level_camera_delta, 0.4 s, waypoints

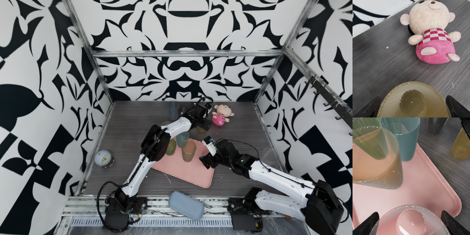R 167 774 375, -45 71 53, 76 0 65, 81. L 188 808 633, 48 68 55, 75 0 -66, 90. Camera 896, 0 78 63, 100 0 0

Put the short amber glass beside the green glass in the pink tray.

R500500500500500500493 L506508506497501502501
